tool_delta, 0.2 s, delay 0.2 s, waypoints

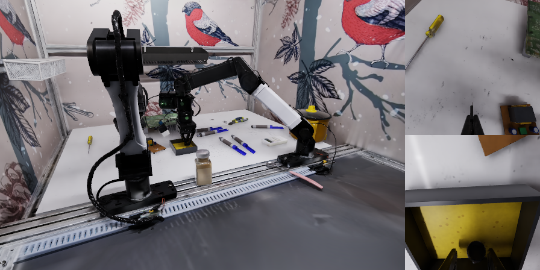R -67 358 835, 3 100 -1, -31 1 95, 34. L -301 296 789, -46 64 62, 75 -9 65, 3. Camera 390, 0 37 93, 100 0 0

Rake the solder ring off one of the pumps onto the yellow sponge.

R501504504498503501499 L500501501500500500497
